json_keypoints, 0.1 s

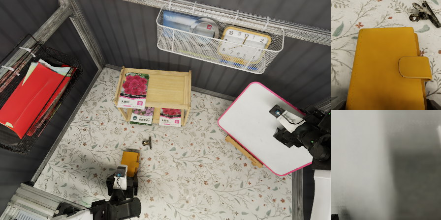R 567 -369 260, 70 -4 -71, 65 -36 67, 90. L 221 174 30, 76 16 -63, 19 -98 -2, 77. Camera 232 -1 807, 40 13 -91, 30 -95 0
{"right": {"points": [482.1, -364.3, 345.4, 530.7, -348.9, 223.6, 602.6, -388.7, 297.2]}, "left": {"points": [129.1, 154.7, 105.1, 229.8, 126.7, 28.9, 211.5, 221.5, 31.1]}}

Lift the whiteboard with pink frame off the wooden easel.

{"left": {"points": [129.2, 154.2, 118.7, 231.4, 137.8, 46.0, 214.1, 215.5, 47.8]}}
